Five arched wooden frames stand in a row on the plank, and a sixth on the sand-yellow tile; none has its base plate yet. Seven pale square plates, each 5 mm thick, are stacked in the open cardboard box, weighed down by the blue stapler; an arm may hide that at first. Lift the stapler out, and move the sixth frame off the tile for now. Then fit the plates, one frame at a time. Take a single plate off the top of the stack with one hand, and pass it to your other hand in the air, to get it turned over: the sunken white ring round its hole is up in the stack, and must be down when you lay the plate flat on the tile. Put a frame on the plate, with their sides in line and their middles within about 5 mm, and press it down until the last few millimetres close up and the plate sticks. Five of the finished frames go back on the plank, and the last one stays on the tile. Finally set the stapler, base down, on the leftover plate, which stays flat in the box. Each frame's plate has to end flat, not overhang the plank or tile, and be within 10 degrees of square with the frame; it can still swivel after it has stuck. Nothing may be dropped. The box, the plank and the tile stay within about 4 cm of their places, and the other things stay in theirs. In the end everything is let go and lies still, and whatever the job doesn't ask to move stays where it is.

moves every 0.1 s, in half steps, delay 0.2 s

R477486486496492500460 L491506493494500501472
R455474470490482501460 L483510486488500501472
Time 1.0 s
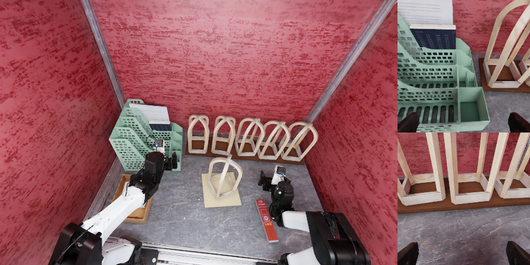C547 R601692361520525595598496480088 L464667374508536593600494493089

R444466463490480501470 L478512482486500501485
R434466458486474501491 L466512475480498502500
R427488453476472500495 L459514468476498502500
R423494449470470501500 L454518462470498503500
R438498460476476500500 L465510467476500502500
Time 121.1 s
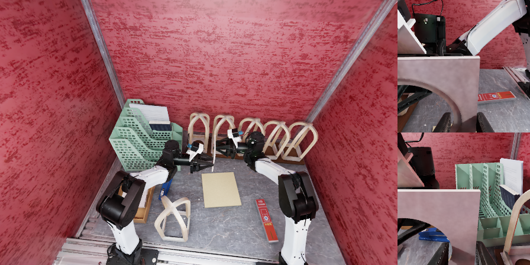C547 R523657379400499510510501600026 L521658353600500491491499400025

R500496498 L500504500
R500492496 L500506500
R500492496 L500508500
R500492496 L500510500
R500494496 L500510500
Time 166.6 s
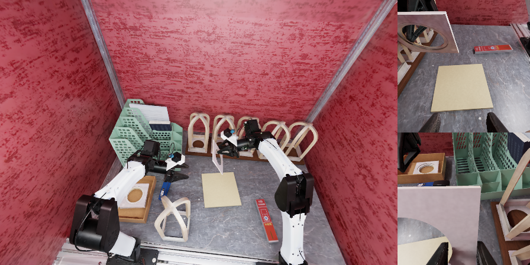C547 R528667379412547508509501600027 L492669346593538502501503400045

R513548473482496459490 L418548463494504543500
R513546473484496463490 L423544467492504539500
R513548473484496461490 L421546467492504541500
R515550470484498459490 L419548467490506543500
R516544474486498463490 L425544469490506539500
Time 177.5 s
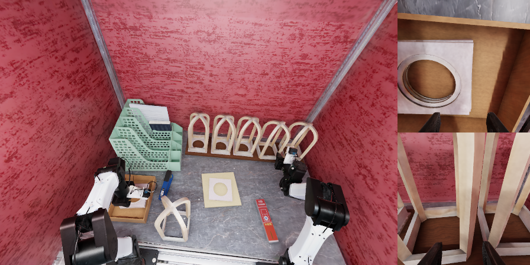C547 R626690392516516597599497484039 L423702327500600500501500400045

hold
hold
R498504498
R496508498
R498508498
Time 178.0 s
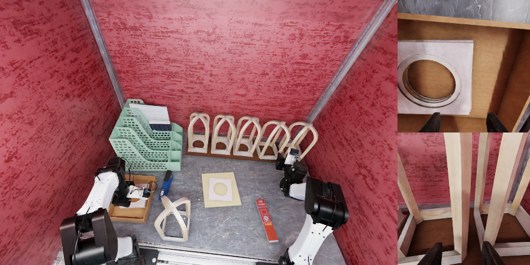C547 R627690392517514598599498483039 L423702327500600500501500400045

R496508498
R498506498
R498506498
R500506498
R500506498
R498504498
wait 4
R502504520
R505506534500498500500
R508504543
R508496543502496500500
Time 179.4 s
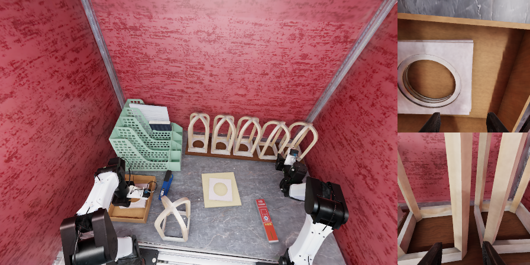C547 R627692392517515597599498483039 L423702327500600500501500400045

R506490538
R503490534
R503494530
R501496528502496500500
R499494528502494500500
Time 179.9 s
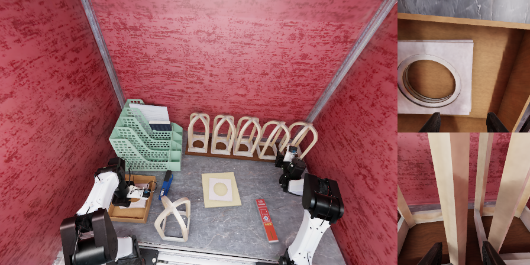C547 R629694398517516597599498483039 L423702327500600500501500400045

R499490528504494500500
R498488526504494500500
R498490520504494500500
R497490514
R497490510
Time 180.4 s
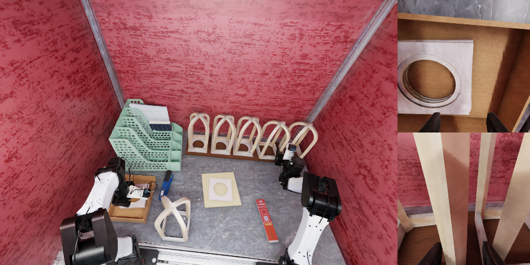C547 R630695401516516597599498484039 L423702327500600500501500400045

R495488511
R497488510
R497486510
R499488510
R499492506
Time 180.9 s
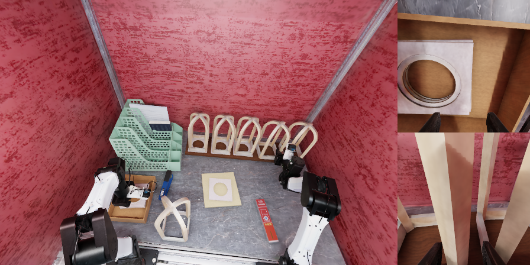C547 R630695402515516598599499485039 L423702327500600500501500400045

hold
hold
hold
hold
hold
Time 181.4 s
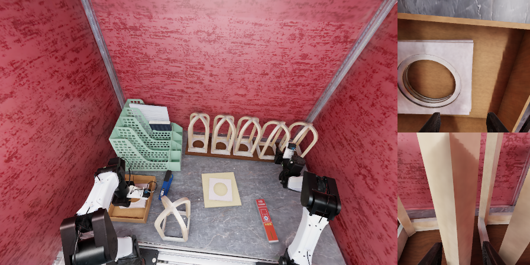C547 R629693403514514598599499486039 L423702327500600500501500400045

R500500500500502500461
R500500500500502500461
R502500500500502500481
R502500500500502498481
R502500500500502498481
hold
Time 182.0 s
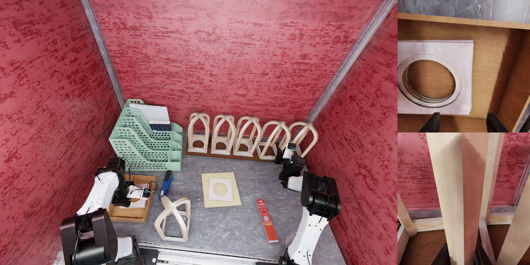C547 R629693403513514598599499487020 L423702327500600500501500400045

hold
R501478490500504500490
R498454482
R494442456500508502490
R491428430500508502490
R487422427504506502490
R487424425510504499490
R489426421514502499490
R490430415516502499490
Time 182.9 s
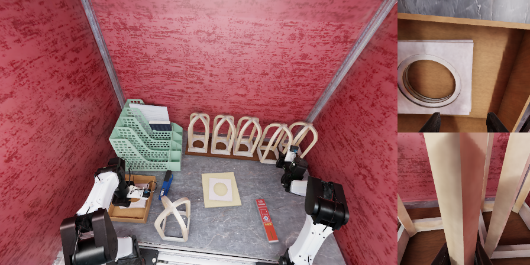C547 R628691395516521596599499484020 L423702327500600500501500400045

R488424415520502496490
R490420415522502496490
R488418417524500496490
R473416424526500496490
R457418432526498494490
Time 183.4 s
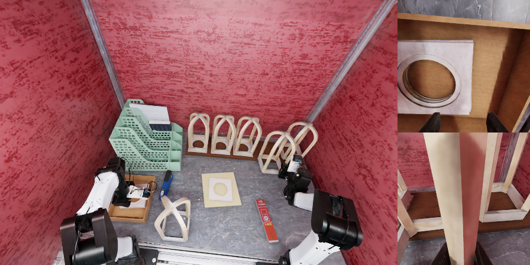C547 R625690376519526595598500481021 L423702327500600500501500400045

R446422437526496494490
R431428452526496496490
R420434463524498496490
R415440472522500498490
R419444471520502500490
